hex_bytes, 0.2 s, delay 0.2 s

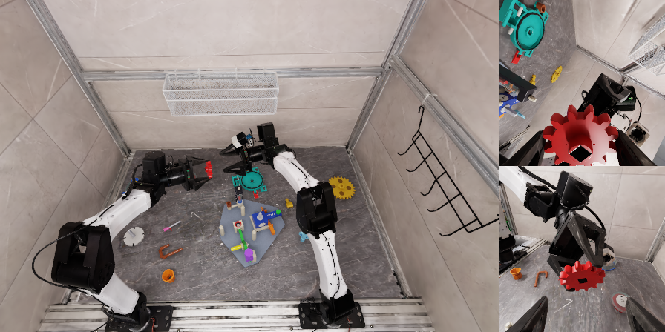R -93 644 554, -97 7 -24, -25 -5 97, 76. L -160 662 530, 84 26 47, -1 -86 51, 65. Camera 896, -1 77 64, 100 1 0

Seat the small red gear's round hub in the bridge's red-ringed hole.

7DA7F58087FB7F882A2A88058117F17EF80C7FB68B
